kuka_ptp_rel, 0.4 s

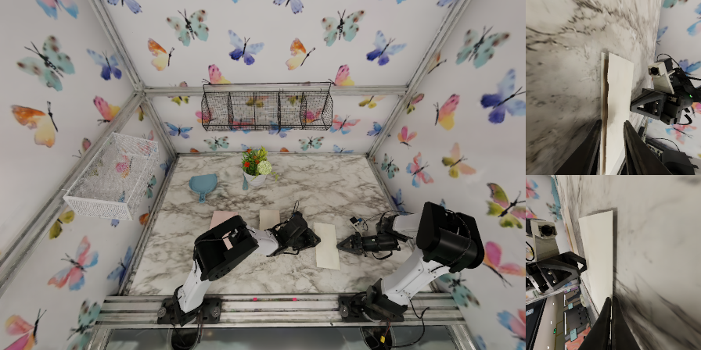R joints -27 109 41 -50 -51 -33, 208 -261 10, 10 83 -55, -8 -54 -83, 0. L joints -58 121 60 24 16 -69, 228 -155 22, 16 -80 -58, -5 -59 80, 26. Camera -52 60 796, 63 0 -77, -1 -100 0

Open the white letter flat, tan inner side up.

R: PTP_REL {A1 -0.03, A2 -0.08, A3 -0.12, A4 0.17, A5 -0.52, A6 -0.12}
L: PTP_REL {A1 -2.62, A2 2.16, A3 7.24, A4 -6.17, A5 -2.62, A6 -0.77}
L: GRIP(31.6)
